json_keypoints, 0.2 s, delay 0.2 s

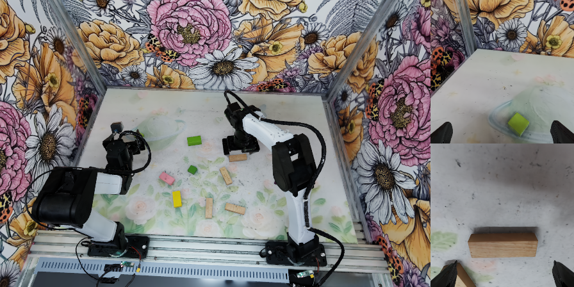R 368 -112 50, -1 0 -100, 16 -99 0, 92. L 391 341 121, 93 27 -24, 26 -96 -4, 93. Camera -106 -24 897, 52 1 -85, 4 -100 1
{"right": {"points": [369.1, -112.1, 169.8, 359.2, -57.1, 49.7, 377.0, -167.7, 49.9]}, "left": {"points": [278.7, 309.4, 148.9, 405.8, 286.8, 118.1, 375.8, 396.1, 123.0]}}

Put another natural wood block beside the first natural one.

{"right": {"points": [370.0, -112.4, 147.4, 363.2, -55.6, 27.7, 379.0, -167.8, 27.2]}, "left": {"points": [278.7, 309.4, 149.0, 405.9, 286.8, 118.2, 375.8, 396.1, 123.2]}}
